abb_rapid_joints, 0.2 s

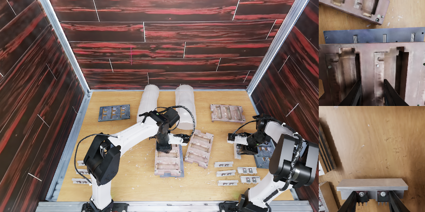R joints -21 99 62 -57 -16 -99, 277 -364 46, 5 27 -96, 97 -22 -2, 44. L joints -43 107 88 -65 11 47, 251 24 111, -5 -21 -98, -100 2 5, 28. Camera -111 57 890, 63 0 -78, 0 -100 -1
T_ROB_R: MoveAbsJ [-20.8,98.8,62.1,-56.6,-16.1,-98.8], vmax, fine, tool0;
T_ROB_R: g_MoveTo 44.2;
T_ROB_L: MoveAbsJ [-43.4,107.0,88.5,-64.7,10.5,46.7], vmax, fine, tool0;
T_ROB_L: g_MoveTo 28.5;

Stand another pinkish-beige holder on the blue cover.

T_ROB_R: MoveAbsJ [-20.4,100.2,61.7,-54.9,-17.0,-100.5], vmax, fine, tool0;
T_ROB_R: g_MoveTo 0.0;
T_ROB_L: MoveAbsJ [-43.2,105.7,88.2,-62.1,10.6,45.9], vmax, fine, tool0;
T_ROB_L: g_MoveTo 0.0;
